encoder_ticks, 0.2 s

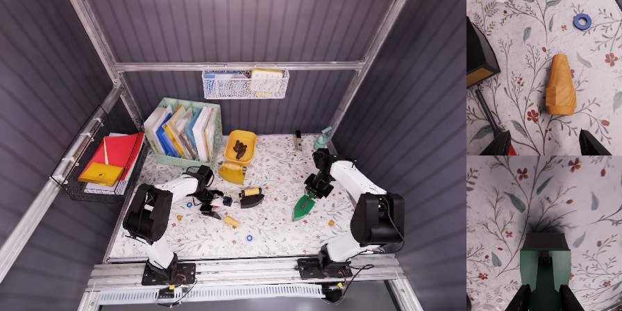R joints -2 90 67 -66 0 44, 275 -313 102, 0 0 -100, -72 -69 0, 24. L joints -22 100 58 -47 35 89, 235 102 53, -21 -55 -81, -93 36 0, 61. Camera -118 57 883, 63 -2 -78, -4 -100 0
2030,3077,2813,1297,2052,2551,24,1802,3189,2712,1514,2446,3065,61

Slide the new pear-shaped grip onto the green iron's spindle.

2030,3077,2813,1297,2052,2551,15,1811,3176,2669,1515,2503,3100,61
